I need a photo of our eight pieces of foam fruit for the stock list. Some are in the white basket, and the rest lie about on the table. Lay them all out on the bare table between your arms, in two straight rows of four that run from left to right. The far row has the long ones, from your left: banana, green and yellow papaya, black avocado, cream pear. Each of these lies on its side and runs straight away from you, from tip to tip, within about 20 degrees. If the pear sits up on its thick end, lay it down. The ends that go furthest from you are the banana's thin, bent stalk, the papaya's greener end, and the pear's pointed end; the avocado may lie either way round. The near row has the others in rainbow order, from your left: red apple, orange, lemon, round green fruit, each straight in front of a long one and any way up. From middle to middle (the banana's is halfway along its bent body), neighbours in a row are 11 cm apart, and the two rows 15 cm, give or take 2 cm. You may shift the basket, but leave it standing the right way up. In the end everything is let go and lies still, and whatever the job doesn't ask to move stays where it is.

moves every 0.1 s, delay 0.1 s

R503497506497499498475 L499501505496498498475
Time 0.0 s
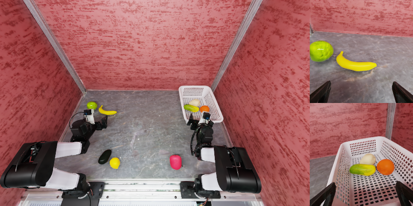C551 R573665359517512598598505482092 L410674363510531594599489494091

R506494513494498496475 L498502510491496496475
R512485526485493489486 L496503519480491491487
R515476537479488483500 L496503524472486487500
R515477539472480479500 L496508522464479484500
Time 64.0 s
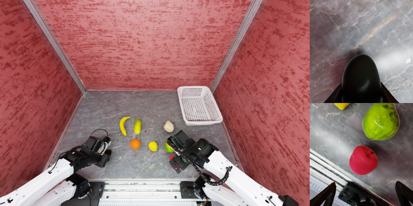C551 R536674294490599513577499564090 L428697303512595529592500462046

L500499501500500500494
L500499501501500500495
L501499501501501500495
L501499501501501500507
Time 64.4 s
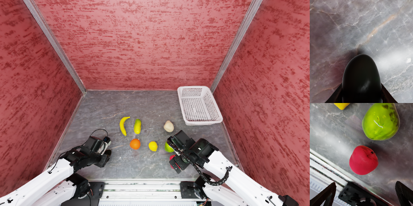C551 R536674294490599513577499564090 L428696303512595529593500462044

hold
hold
L501495501
L501491501
L500475500
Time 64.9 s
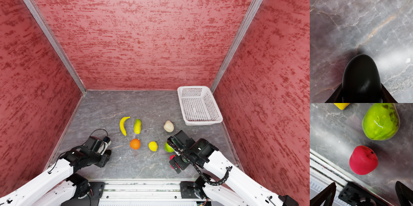C551 R536674294490599513577499564090 L428696303512595529592500462044

L499463499500499500500
L507449503499497501500
L513444505497495501500
L532460517495493502500
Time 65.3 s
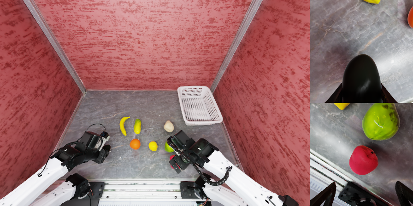C551 R536674294490599513577499564090 L430681307514593535592500462044

L545481528494489502500
L555501537494486503500
L559506545498483501500
L563501552503482498500
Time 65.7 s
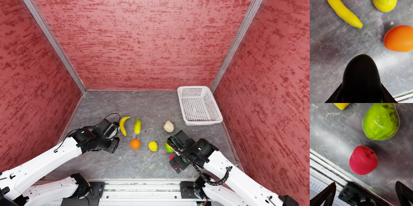C551 R536674294490599513577499564090 L446674316509596527594501465044

L567498556505482496500
L567500556505483497500
L566502553504483498500
L564505550503484499500
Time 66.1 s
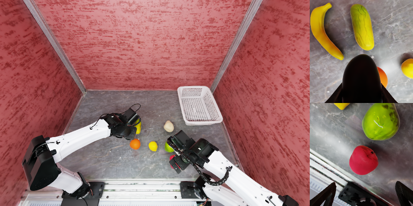C551 R536674294490599513577499564090 L468674334507595530598500478044

L562506548502485500500
L558512544500486502500
L556518542499487503500
L536537526498489504500
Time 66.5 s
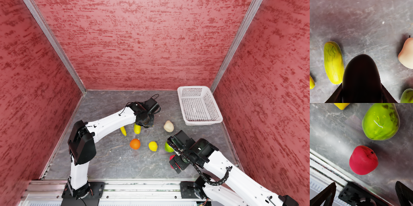C551 R536674294490599513577499564090 L493673353508593536599496490044

L517553511497492506500
L498558496496494507500
L497553497498496505500
L499544498499497503500
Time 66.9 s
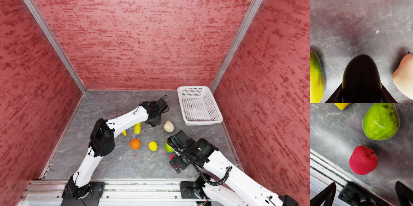C551 R536674294490599513577499564090 L500685358503594534600498497044

L502536500
L502528500
L500524499
L499521498
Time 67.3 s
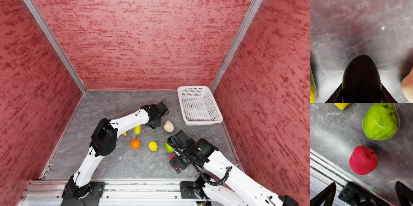C551 R536674294490599513577499564090 L500691358503594534600498498044

L499519497500499503500
L498519496499499503500
L497519495499499504500
L497517496499499503500
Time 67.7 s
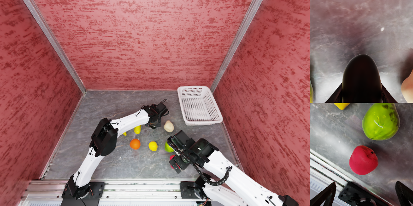C551 R536674294490599513577499564090 L501693359503594535600498498044

L498511497
L499503499500499501536
L501498501500499500536
L501498501500500500520
